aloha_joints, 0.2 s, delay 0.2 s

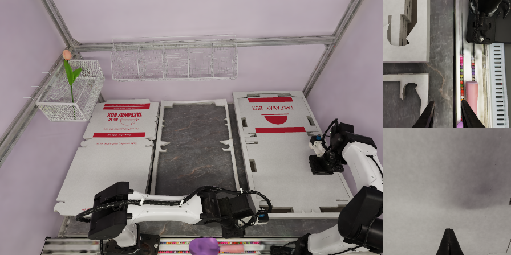R joints -16 92 74 -67 -2 -21, 292 -386 121, 10 0 -100, 8 -100 0, 0. L joints -78 92 65 -33 4 6, 74 -83 108, 3 -48 -88, -100 -9 2, 35. Camera -93 46 876, 60 8 -79, 9 -100 -3
[-1.355, 1.614, 1.134, -0.579, 0.062, 0.106, 0.38, -0.279, 1.597, 1.283, -1.161, -0.034, -0.375, 0.00]

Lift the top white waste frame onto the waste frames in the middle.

[-1.272, 1.741, 1.300, -0.503, 0.109, 0.182, 0.37, -0.278, 1.599, 1.270, -1.164, -0.028, -0.382, 0.00]
